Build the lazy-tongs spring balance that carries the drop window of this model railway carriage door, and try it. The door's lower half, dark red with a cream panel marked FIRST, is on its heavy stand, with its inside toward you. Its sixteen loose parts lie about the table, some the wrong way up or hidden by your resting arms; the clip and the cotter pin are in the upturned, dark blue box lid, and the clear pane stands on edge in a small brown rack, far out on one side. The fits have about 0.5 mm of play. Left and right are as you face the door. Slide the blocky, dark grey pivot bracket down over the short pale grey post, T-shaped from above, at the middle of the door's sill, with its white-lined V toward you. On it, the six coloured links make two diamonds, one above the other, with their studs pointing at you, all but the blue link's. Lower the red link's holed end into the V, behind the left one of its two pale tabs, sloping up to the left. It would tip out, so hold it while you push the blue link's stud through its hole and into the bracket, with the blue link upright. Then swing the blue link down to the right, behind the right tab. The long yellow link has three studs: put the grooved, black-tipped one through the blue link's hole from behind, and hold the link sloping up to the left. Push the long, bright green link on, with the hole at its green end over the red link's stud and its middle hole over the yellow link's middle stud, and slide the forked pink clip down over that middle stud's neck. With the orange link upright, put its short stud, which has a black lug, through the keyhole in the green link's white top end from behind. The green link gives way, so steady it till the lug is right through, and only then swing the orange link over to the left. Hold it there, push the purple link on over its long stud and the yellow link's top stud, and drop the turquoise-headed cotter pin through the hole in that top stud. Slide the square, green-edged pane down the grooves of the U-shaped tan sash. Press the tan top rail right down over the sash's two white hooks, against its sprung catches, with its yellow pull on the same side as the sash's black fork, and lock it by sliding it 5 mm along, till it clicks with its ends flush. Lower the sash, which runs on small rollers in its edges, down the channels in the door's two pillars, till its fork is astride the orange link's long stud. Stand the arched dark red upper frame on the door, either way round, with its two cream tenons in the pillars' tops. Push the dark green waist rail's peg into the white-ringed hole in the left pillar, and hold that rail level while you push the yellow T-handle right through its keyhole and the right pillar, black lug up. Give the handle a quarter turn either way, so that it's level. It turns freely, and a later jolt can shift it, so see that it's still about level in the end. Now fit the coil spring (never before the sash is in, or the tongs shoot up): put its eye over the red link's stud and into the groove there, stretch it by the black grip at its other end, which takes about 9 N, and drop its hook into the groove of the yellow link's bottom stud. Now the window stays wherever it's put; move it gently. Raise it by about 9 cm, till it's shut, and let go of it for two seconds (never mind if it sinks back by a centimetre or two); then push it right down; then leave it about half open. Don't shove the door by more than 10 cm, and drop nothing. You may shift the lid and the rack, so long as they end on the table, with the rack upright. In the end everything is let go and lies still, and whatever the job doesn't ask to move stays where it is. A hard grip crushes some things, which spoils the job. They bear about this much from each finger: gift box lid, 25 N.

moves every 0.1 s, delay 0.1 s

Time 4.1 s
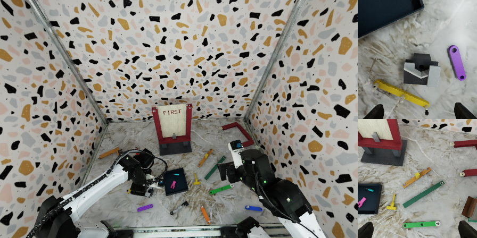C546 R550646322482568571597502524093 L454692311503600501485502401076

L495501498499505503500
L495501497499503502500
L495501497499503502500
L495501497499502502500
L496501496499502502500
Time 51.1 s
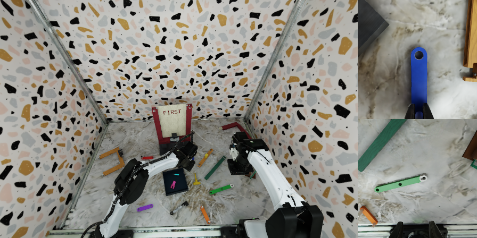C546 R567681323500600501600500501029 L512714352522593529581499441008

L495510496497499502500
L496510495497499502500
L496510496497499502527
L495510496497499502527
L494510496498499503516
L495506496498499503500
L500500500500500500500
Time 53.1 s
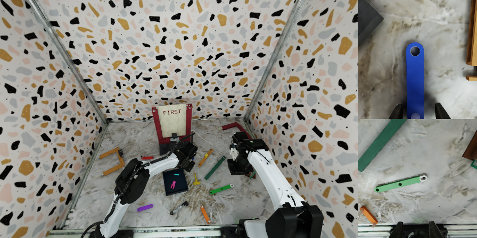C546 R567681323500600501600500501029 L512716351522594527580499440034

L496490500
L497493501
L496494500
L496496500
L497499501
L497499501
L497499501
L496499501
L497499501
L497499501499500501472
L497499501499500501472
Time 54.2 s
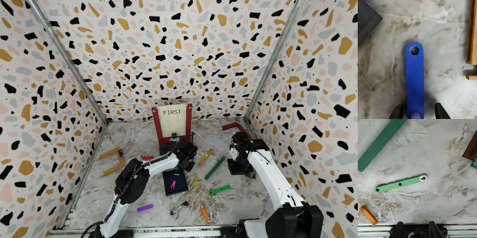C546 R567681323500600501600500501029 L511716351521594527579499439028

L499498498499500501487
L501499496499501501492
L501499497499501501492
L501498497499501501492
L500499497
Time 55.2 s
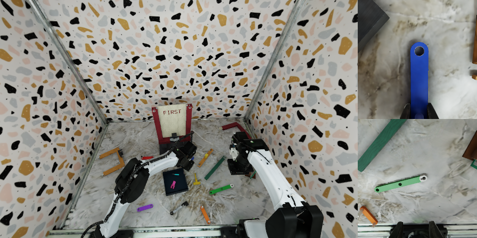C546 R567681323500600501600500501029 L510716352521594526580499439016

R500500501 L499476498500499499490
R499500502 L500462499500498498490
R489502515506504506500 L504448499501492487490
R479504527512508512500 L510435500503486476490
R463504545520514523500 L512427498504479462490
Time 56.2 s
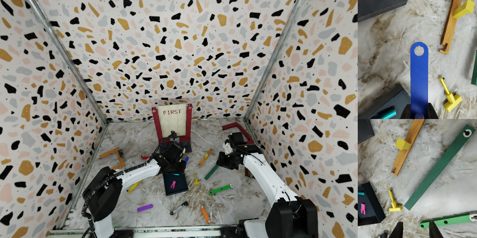C546 R549688340466590526590539482030 L504700340549583528586460469016

R427449547523501554500 L510412502499485436490
R427442536521495554500 L508407500499489435490
R430436520517487553500 L503403497498496435490
R434435506514480552500 L498401494498501435490
R443439490511474546500 L493402493499507439490
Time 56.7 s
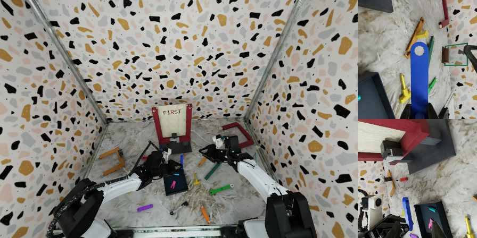C546 R525678352424550541550586489034 L499687337582546534551414496016

R451443478509470541500 L488403491500511443490
R463455475508473530500 L489416494503512455490
R473467476507478521500 L489436496504511466490
R484475483507485513500 L493453493506509478490
R491480489507490508500 L495462491508506485490
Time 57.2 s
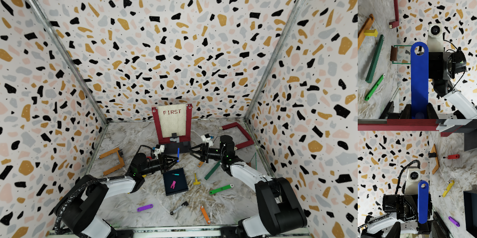C546 R510668347403513520513599496034 L494671339596505529503400507016

R495484494507494505500 L497466490509504489490
R496488495507496503500 L497470492509503491490
R496491496506497502500 L497474493509502493490
R497493497506497501500 L497476494509502494490
R497494497505498501500 L497478495509501494490
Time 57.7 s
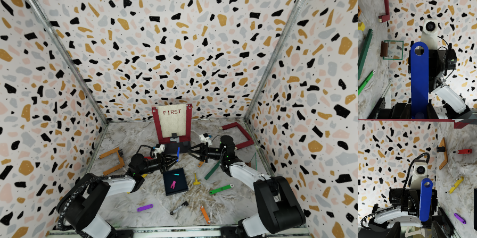C546 R509664346401508515508600499034 L494668338597499525497400508016

R498496498504498501500 L497479497508500495490
R499497499503499500500 L497482498507500496490
L498485499506500497490
L499491499504499498490
L500497500
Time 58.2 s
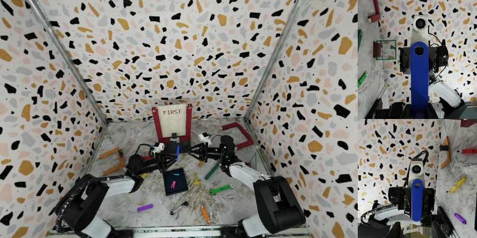C546 R508663345401507513507600503034 L493663337597493524492400501016

hold
hold
hold
hold
hold
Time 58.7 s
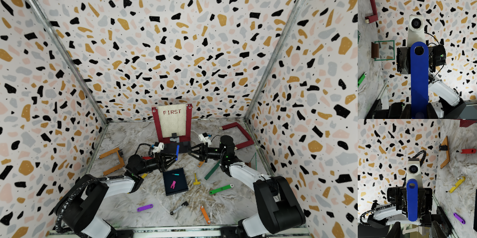C546 R508664345401507513507600503034 L493662336597492524492400500016

R500498501
R500498501
R500497501
R500497501
R500497501
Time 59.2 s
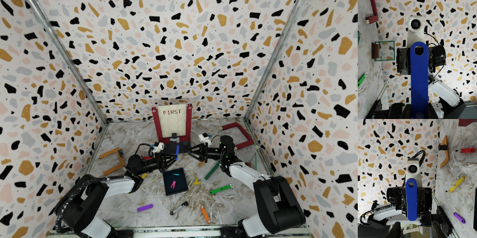C546 R508664345401507513508600502034 L493662337597492525492400500016

R500497501
R500497501
R500498501
hold
hold
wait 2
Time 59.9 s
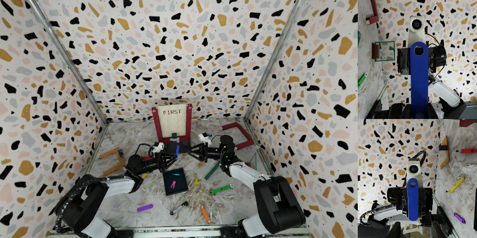C546 R508664345401507513508600502034 L493663337597492525492400500016

R494497503500502501500
R487496506501504502500
R480496507501504503500
R479497508500504503500
R482501510499505502500
R488502510499505502500
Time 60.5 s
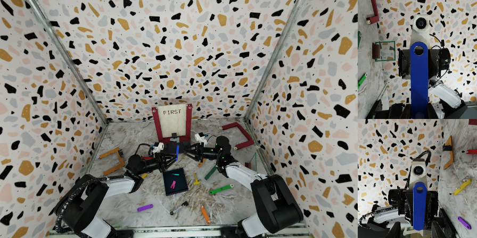C546 R502662345401505514506600503034 L493663337597492525492400500016

R490502509499504501500
R491502508
R491503506
R491504505
R492506505498501501500
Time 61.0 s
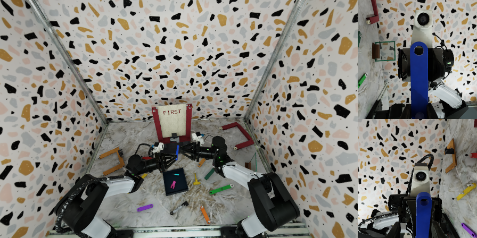C546 R498661346401505516505600503034 L493663337597492525492400500016

R492505506
R493504506
R495503505
R497503504
R498504504
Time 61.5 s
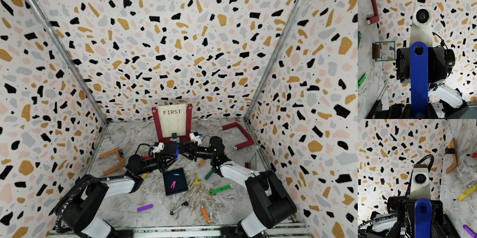C546 R495662346401504516505600503034 L493663337597492525492400500016

R499505504
R499505503
R499504503
R499502501500500500473
R500500500500500500473
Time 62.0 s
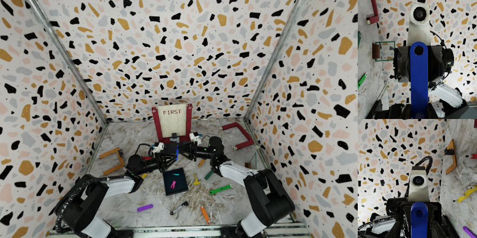C546 R495663347402504517505600502028 L493663337597492525492400500016

R500500500500500500486
R500499500501500500492
R500499500501500500492
R500499500501500500492
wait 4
L500501500499501500514
L500501500499501500514
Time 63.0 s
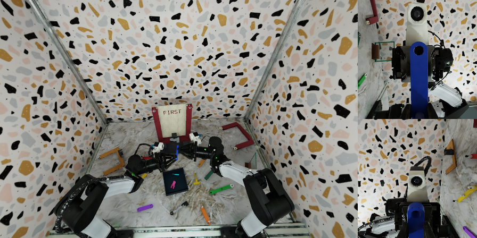C546 R495663347402504517505600501016 L493662337596492525492400499017

L501501500499500500511
hold
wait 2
L494501500
L488501498
R500501500 L478504494503501502500
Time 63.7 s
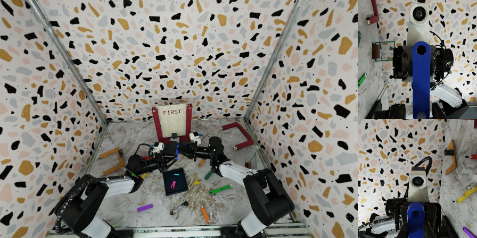C546 R495663347402504517505600502016 L493663337597492525492400501028

L469502492506501502500
R502505503504505494490 L460510496515498508500
R504509506508510490490 L458518500524496514500
R506511508515517482490 L455527507534495522500
R509511508521522476490 L453535512540494528500
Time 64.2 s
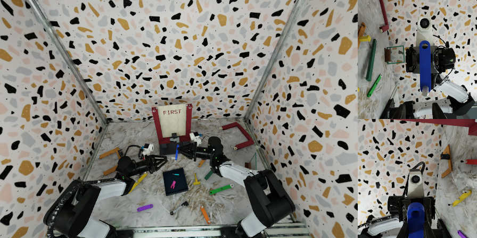C546 R495664349403508522510599507016 L479667337595498530501401490028

R511511508525527472490 L450541514544496533500
R514516509527530469490 L449545514545498535500
R517524509525532467490 L447547515546501536500
R521527510524533466490 L447545517546504537500
R523523510525534467490 L445545521546507537500
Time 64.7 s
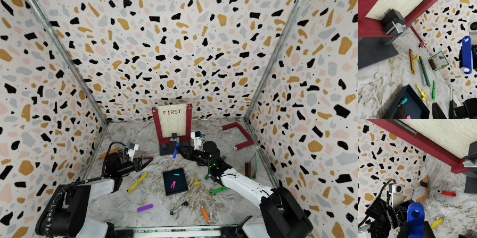C546 R494662350418520554543584534016 L457682345588517544540425448028

R525517509527534468490 L444546521546509537500
R525511508529535469490 L442546521544510535500
R525503508531535471490 L442546521542511533500
R524499508532534472490 L454536516533510525500
R524502508531535473490 L467526511525509518500
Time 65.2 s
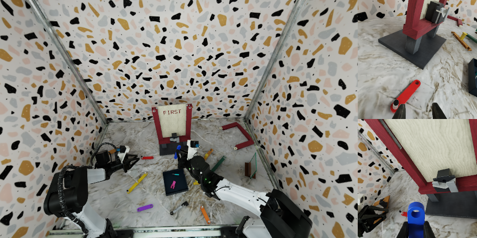C546 R496666350449519584580548538016 L432699356578530554561479423028

R524506505528533474490 L486513502515508509500
R522505502526530475490 L496505499508506503500
R519506501520523480490 L501501496503505500500
R515508500514517485490 L502500497501504498500
R513505499508511491490 L502500497501503498500
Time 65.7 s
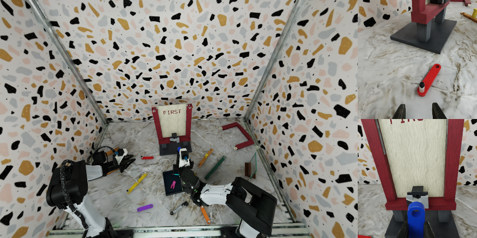C546 R498671351480501598598508520016 L426704358577532555558500419028

R510502498504507496490 L502500498501502497500
R508501498502504498490 L501500498500502497500
R506504498
R505507498
R504508498
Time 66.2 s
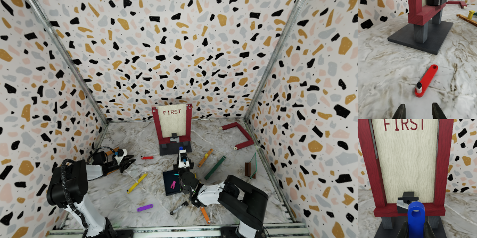C546 R500670351487494599599503513016 L426704357579530554556499417028

R503509498
R502508499
R501506499
R500504500
R500502500
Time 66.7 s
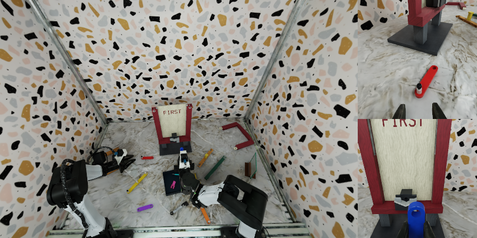C546 R501671351487496599599501513016 L426704357579530553556499417028

hold
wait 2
L505504505501500501500
L510506510
L516511514
L519512516
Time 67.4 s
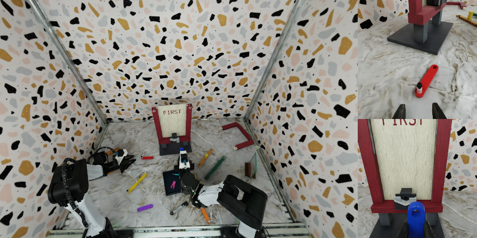C546 R501672351487496599599501513016 L427706358580529553556498417028

L517511517503498502500
L509506514503497502500
L506505512503497502500
L505505510502497502500
L507507508502498502500
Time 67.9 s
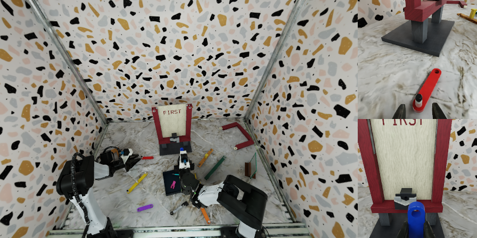C546 R501672351487496599599501513016 L432710361580529552555498416028

L508506508501498502500
L507505508501498502500
L507505507501498502500
L506506507501498502500
L505505507501498502500
